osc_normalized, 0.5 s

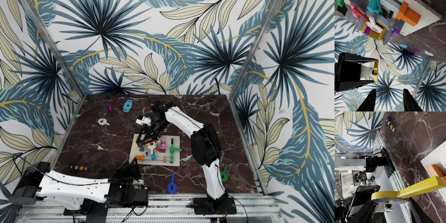R 254 53 180, -49 73 -48, 33 -35 -88, 51. L 159 90 176, 93 -1 -37, -16 89 -43, 38. Camera -113 -65 890, 62 -1 -79, -1 -100 1

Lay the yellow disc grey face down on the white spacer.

[-0.099, 0.048, -0.078, 0.012, 0.068, 0.038, 0.17, 0.009, -0.006, -0.032, 0.109, -0.033, -0.009, 0.17]
